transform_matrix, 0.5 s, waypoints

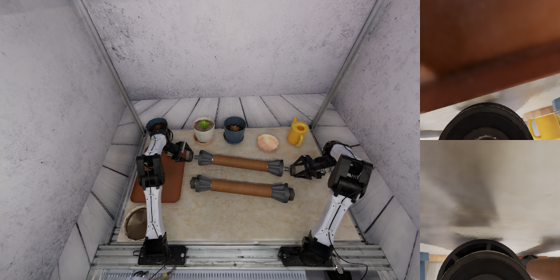R 388 -361 54, 12 71 -69, -99 17 0, 63. L 498 229 52, 7 -69 -72, 95 -17 25, 62. Camera -123 50 924, 65 5 -76, 1 -100 -5
right matrix: -0.120 -0.985 0.122 0.388 -0.684 0.171 0.709 -0.361 -0.720 0.002 -0.694 0.054; gripper: 0.063
left matrix: 0.291 0.954 0.069 0.498 0.707 -0.166 -0.687 0.229 -0.644 0.249 -0.723 0.052; gripper: 0.062

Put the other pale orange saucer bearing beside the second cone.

right matrix: -0.108 -0.986 0.124 0.394 -0.694 0.165 0.700 -0.358 -0.711 -0.011 -0.703 0.054; gripper: 0.022
left matrix: 0.281 0.957 0.073 0.495 0.710 -0.156 -0.687 0.220 -0.646 0.245 -0.723 0.055; gripper: 0.021
